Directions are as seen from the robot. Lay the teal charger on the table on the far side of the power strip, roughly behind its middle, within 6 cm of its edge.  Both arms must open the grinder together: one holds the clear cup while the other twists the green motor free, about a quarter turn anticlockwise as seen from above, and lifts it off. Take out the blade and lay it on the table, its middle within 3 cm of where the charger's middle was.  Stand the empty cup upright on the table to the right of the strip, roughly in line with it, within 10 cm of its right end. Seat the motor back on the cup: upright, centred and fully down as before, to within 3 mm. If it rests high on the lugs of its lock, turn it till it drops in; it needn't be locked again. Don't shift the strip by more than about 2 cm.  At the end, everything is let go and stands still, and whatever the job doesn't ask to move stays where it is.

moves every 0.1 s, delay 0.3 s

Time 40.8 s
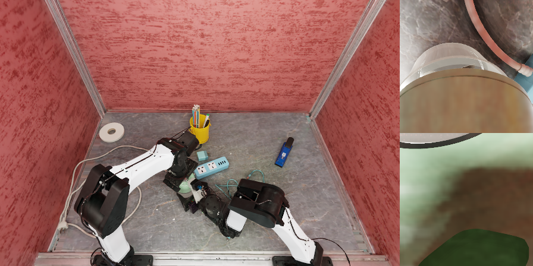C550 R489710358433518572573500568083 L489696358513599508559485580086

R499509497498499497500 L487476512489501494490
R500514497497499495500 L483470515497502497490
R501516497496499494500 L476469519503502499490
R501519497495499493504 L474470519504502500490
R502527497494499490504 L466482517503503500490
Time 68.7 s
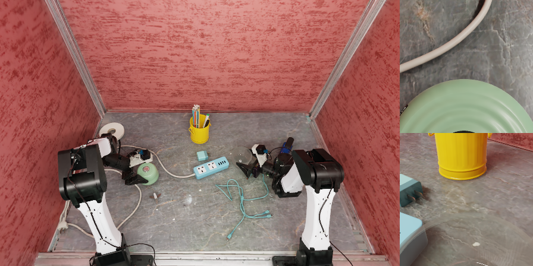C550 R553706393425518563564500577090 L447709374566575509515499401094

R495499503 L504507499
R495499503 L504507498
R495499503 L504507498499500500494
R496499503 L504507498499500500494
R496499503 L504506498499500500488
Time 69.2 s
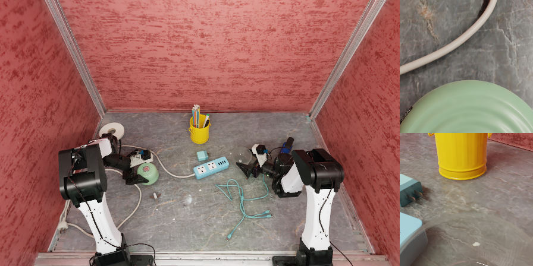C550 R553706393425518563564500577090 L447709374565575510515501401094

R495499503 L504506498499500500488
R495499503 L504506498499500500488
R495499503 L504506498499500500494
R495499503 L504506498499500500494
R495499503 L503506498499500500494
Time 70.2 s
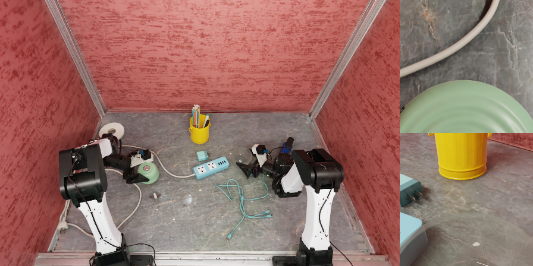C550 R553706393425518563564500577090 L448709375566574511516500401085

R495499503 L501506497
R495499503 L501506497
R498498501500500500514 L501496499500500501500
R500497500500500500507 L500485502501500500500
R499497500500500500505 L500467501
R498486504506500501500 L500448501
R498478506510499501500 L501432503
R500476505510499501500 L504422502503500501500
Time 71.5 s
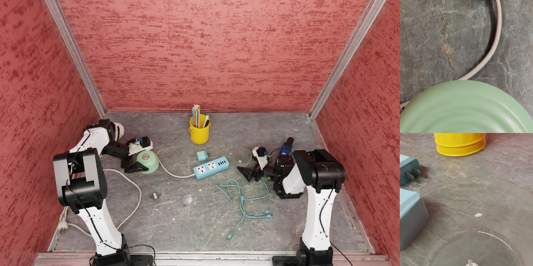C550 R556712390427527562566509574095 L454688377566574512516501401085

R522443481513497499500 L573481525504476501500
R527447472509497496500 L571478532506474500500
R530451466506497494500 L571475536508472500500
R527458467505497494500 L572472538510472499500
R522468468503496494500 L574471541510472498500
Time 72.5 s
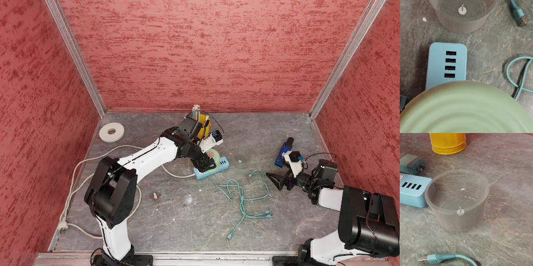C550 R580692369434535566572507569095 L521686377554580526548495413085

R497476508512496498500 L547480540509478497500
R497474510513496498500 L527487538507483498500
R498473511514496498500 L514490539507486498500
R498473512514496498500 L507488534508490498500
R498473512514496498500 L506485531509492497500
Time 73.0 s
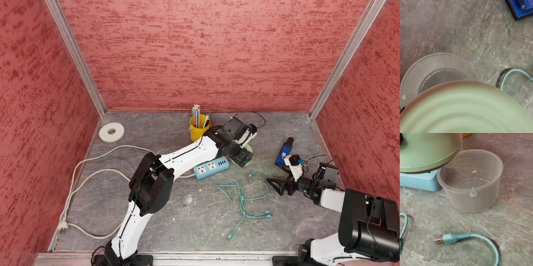C550 R579695366432538563571512569095 L550686385549579538564498423085

R498473512514496498500 L505480527509494497500
R498473512514496498500 L504476526509495496500
R498472512514497498500 L502474523509495496500
R498472513514497498500 L501473521509495496500
R499472513514497498500 L500474521509495496500
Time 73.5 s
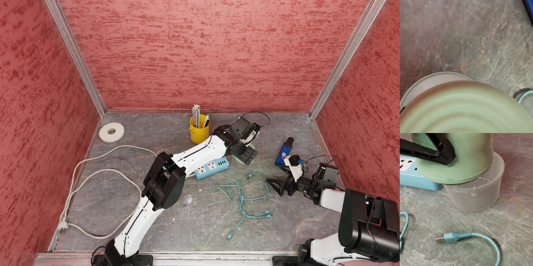C550 R579695366432538562571512570095 L553691389545580539567498426085

R498473513514497498500 L500474521510495496500
R498473513514497498500 L500475521510495496500
R498473513514497498500 L500475520510495496500
R498473513514497498500 L500475520510495496500
R498473513514497498500 L500475520510495496500
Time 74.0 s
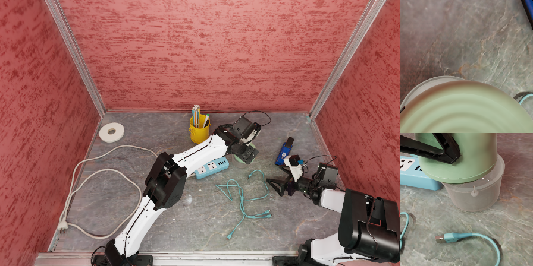C550 R579694366432538563571512570095 L553691390545581539567498426085

R499474512514497498500 L500475520509496496500
R500477511512497498500 L500475520509496496500
R501483509509498499500 L500475520509496496500
R500489507506499499500 L500474520509496496500
R500491506506499499500 L500474520510496496500
R500491506506499499500 L500476519509496496500
R501492506505500499500 L500480517508496496500
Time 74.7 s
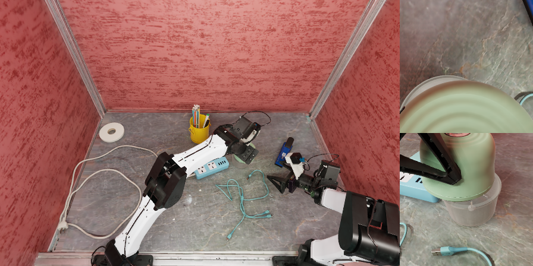C550 R579690368431534564569506572095 L553690390545580539568498426085

R500492506505500499500 L500480516508496496500
R501493505504500499500 L500480516508496496500
R501493505504500499500 L500480516508497496500
R501493505504500499500 L500480516508497496500
R501493505504500499500 L500480516508497496500
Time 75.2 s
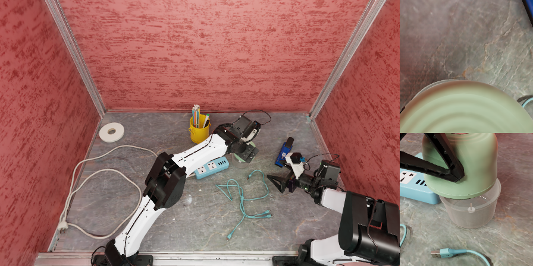C550 R579690368431533564569505572095 L553689391545580540568499427085

R501493505504500499500 L500480516508497496500
R501493505504500499500 L500480516508497496500
R500493505504500499500 L500480515507497496500
R501493505504500499500 L500481514507497497500
R501494504504500499500 L500484510505498497500
R501495504503500499500 L502484507505499497500
R500495503 L502485506504499497500
R500496503 L502485505504499498500
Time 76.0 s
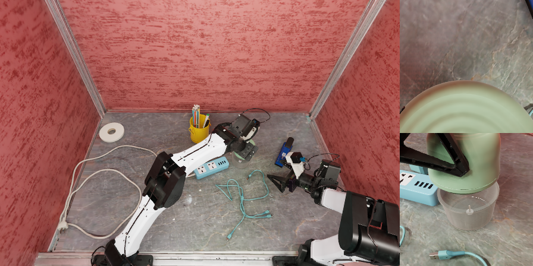C550 R579689368431533565569504572095 L552688393545578544569501428085

R500496503 L501486505504499498500
R500496503 L501486505504499498500
R500496503 L502486504503499498500
R500496503 L501487504503499498500
R500496503 L501488504504499498500
R500496503 L500491503504499498500
R500497503 L499494503504499498500
R500497502 L498495501504499498500
L498492501504499498500
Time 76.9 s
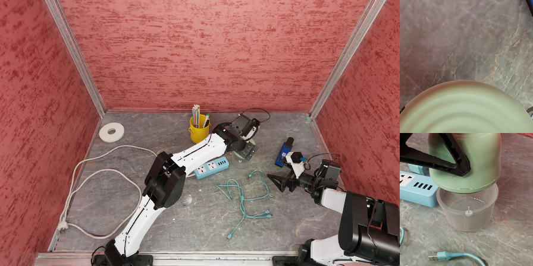C550 R579689369431532565569503572095 L553688394545577545570501428085

L499486502505499497500
L500481503506499496500
L500481503506499495500
L499482502506499496500
L499483501505499497500
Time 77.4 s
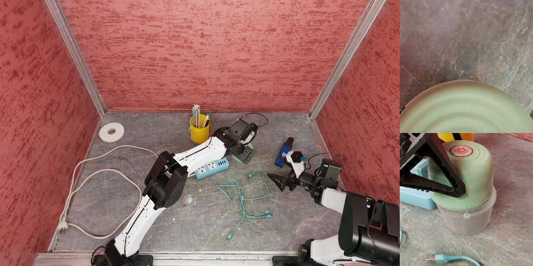C550 R579688369431532565569502572095 L551695393543579544570502429085

L500482502505499497500
L501481503505499496500
L500483502505499496500
L500486501504499497500
L499488501503499498500
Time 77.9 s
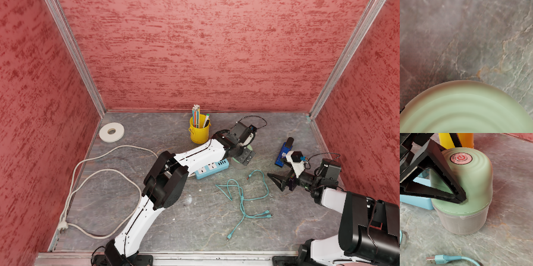C550 R579688369431532565569502572095 L551697393544578545570502429085

L499489500503499498500
L499492500503499498500
L498495500
L497497499
L500500500500500500500
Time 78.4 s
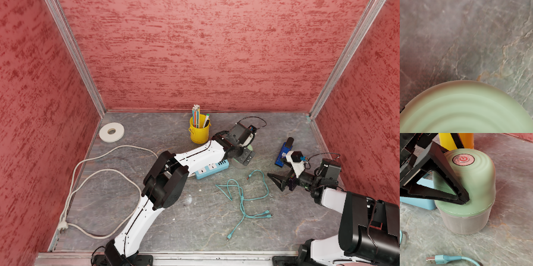C550 R579688369431532565569502572095 L552697394546575547570502429085

hold
hold
hold
L500500500500500500514
L500500500500500500510
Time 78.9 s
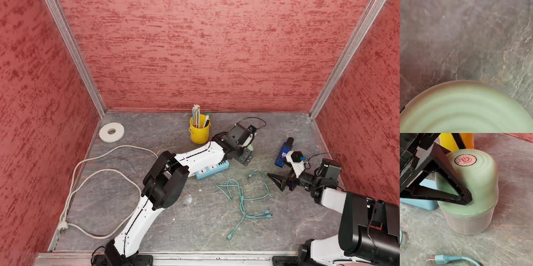C550 R579688369431532565569502572095 L552697394547574548570502429085

L500500500500500500508
hold
hold
hold
hold
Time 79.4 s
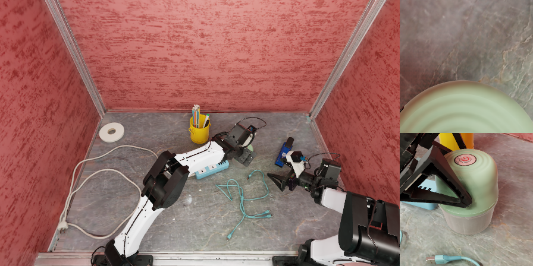C550 R579688369431532565569502572095 L552697394547574548570502429094

hold
L498497498
L496493496
L492484491
L487474487
L483464482
L481455479
L469454467
L458459454
L454467449
L457469452
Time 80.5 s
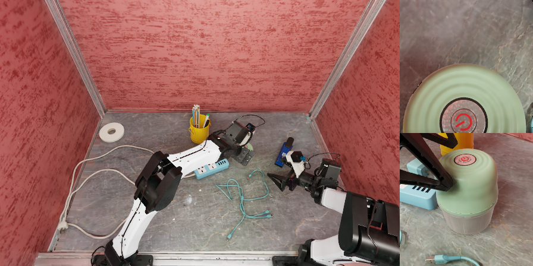C550 R579688369431532565569502572095 L547687389547573549571502429094

L469478464
L477489472
L488498483
L492505488498500503500
L494505491498500503500
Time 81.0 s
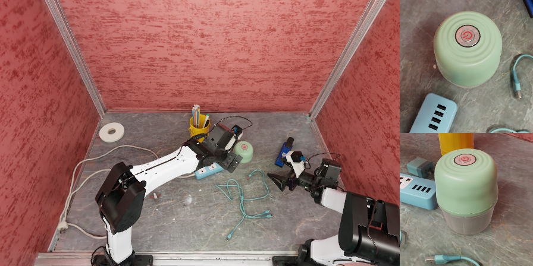C550 R579688369431532565569502572095 L532674375548572550571501429094

L494504491
L495504492
L495503492
L495503492
L495503492
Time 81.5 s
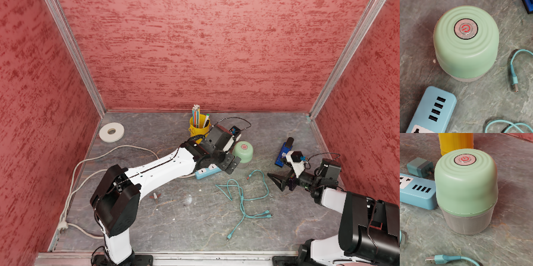C550 R579688369431532565569502572095 L531675373548573549571501429094

L495503492
L495503492
L495503492
L496501493
L498498496
L499497499
L499498500
hold
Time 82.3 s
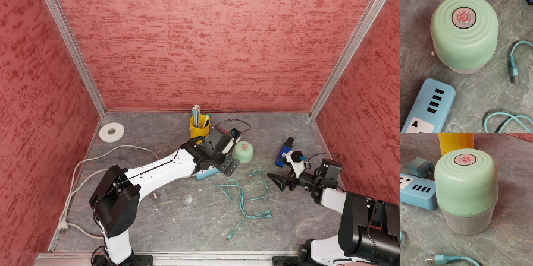C550 R579688369431532565569502572095 L530676372546574548570502429094

hold
hold
hold
hold
hold
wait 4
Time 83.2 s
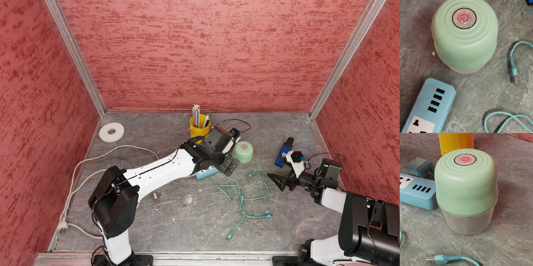C550 R579688369431532565569502572095 L530675371546574548570502429094

hold
hold
hold
hold
hold
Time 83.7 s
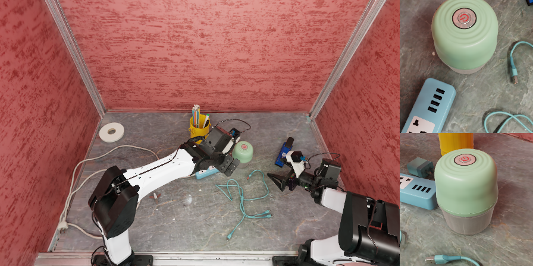C550 R579688369431532565569502572095 L530675371546574548571502429094

hold
hold
hold
hold
hold
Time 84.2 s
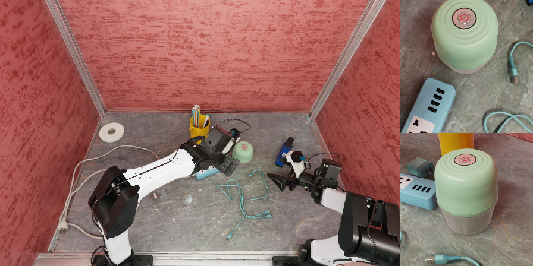C550 R579688369431532565569502572095 L530675371546574548571502429094

done
